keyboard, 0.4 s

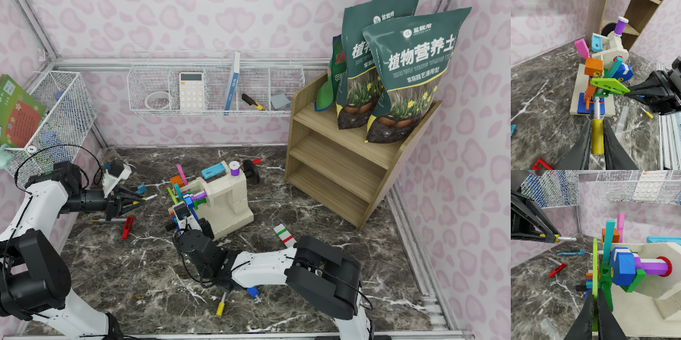R -207 713 419, -51 23 83, 85 0 52, 6. L -328 676 458, 81 48 32, 48 -26 -84, 13. Camera 879, -1 77 64, 100 1 0

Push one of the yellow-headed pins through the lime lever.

R> a1 f1 s1 x6 L> x13
